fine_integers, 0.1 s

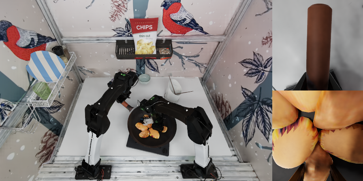R 231 -101 87, -14 -29 -95, 97 -24 -7, 41. L 390 162 182, 19 29 -94, 80 -60 -2, 31. Camera -119 51 884, 64 0 -77, -1 -100 -1
23128,-10148,8741,23286,18442,-4351,4095,39022,16194,18212,-26249,-13038,-4518,3127

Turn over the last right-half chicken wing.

23156,-10077,8475,23144,18324,-4597,3511,38999,16180,18195,-26257,-13006,-4509,2454
